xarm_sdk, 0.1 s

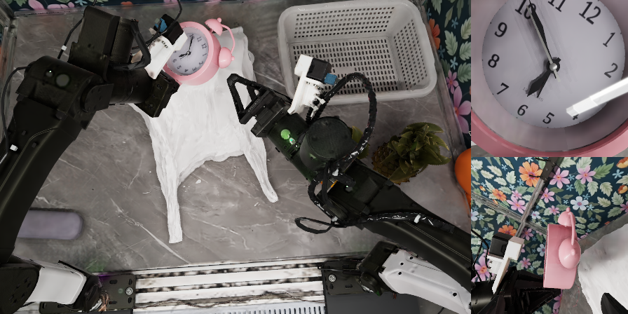R 306 -48 333, 81 58 -2, 28 -42 -86, 78. L 345 82 278, 38 -46 -80, -69 -72 9, 11. Camera -1 -17 894, 31 -1 -95, -6 -100 -1
right.set_servo_cartesian([306.4, -48.2, 332.6, -91.1, -30.6, -54.0])
right.set_gripper_position(695)
left.set_servo_cartesian([345.3, 82.3, 277.9, 173.5, -36.4, -39.8])
left.set_gripper_position(94)

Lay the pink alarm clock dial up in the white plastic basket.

right.set_servo_cartesian([306.0, -41.2, 328.9, -89.1, -29.0, -54.9])
right.set_gripper_position(687)
left.set_servo_cartesian([358.2, 69.7, 304.0, 175.7, -42.1, -41.0])
left.set_gripper_position(0)
